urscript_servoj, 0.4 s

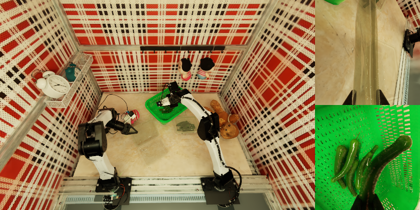R joints 27 138 133 -54 -1 -83, 527 -33 124, 44 26 -86, 82 27 50, 15. L joints 6 105 70 -71 56 57, 286 199 119, -8 -85 -53, -63 -37 68, 26. Camera -118 59 880, 64 -1 -77, -1 -100 1
servoj([0.4652, 2.4147, 2.3278, -0.9481, -0.0209, -1.4500]) # right
rq_move(216) # right
servoj([0.1032, 1.8408, 1.2169, -1.2423, 0.9691, 0.9910]) # left
rq_move(184) # left

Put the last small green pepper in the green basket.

servoj([0.4645, 2.5658, 2.2793, -0.7040, 0.0060, -1.4867]) # right
rq_move(220) # right
